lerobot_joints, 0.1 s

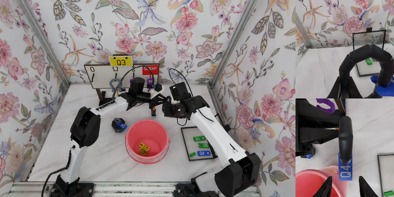R joints 22 80 80 -58 -1 25, 317 -169 240, 48 21 -85, 2 -97 -23, 44. L joints -36 131 107 2 51 21, 412 -158 216, 2 -97 -24, -100 0 -7, 14. Camera -130 -55 880, 64 0 -77, 0 -100 1
{"right_j1.pos": 22.5, "right_j2.pos": 80.0, "right_j3.pos": 79.5, "right_j4.pos": -57.9, "right_j5.pos": -0.8, "right_j6.pos": 24.7, "right_grip.pos": 46, "left_j1.pos": -36.5, "left_j2.pos": 130.9, "left_j3.pos": 106.8, "left_j4.pos": 2.0, "left_j5.pos": 50.7, "left_j6.pos": 20.7, "left_grip.pos": 15}

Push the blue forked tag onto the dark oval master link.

{"right_j1.pos": 23.5, "right_j2.pos": 77.6, "right_j3.pos": 79.2, "right_j4.pos": -60.3, "right_j5.pos": -0.5, "right_j6.pos": 25.4, "right_grip.pos": 46, "left_j1.pos": -36.5, "left_j2.pos": 130.9, "left_j3.pos": 106.8, "left_j4.pos": 2.0, "left_j5.pos": 50.7, "left_j6.pos": 20.7, "left_grip.pos": 0}
